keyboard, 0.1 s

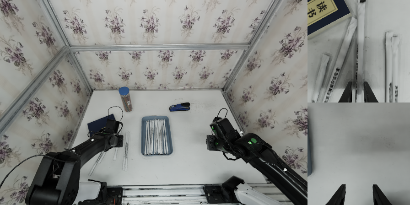R 292 623 268, 3 89 46, 100 0 -7, 40. L -227 764 329, -4 93 36, 100 3 3, 17. Camera 789, 0 76 65, 100 0 0

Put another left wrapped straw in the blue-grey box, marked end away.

L> x1
